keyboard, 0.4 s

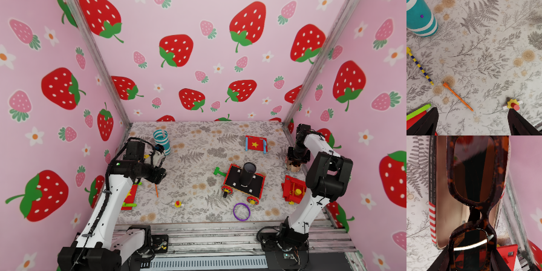R 528 775 509, 28 96 10, 90 -22 -39, 41. L -198 672 382, 25 85 46, 88 0 -47, 76. Camera 863, 1 74 67, 100 -1 0

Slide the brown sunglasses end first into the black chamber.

R> a1 w1 x5
